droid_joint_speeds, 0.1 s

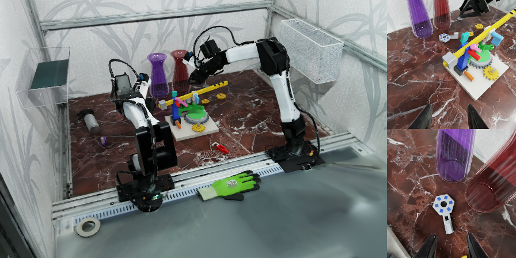R joints 25 118 93 -17 -13 -18, 498 -35 134, 54 50 -68, 73 -68 8, 35. L joints 6 40 36 -35 37 24, 239 226 200, 67 -54 -51, -61 -79 3, 41. Camera -805 397 861, 76 -26 -60, -32 -95 0

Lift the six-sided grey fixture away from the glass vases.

[-0.31, 0.18, -0.23, 0.26, -0.76, -0.44, 0.61, 0.08, -0.02, -0.02, -0.02, 0.02, 0.04, 0.55]
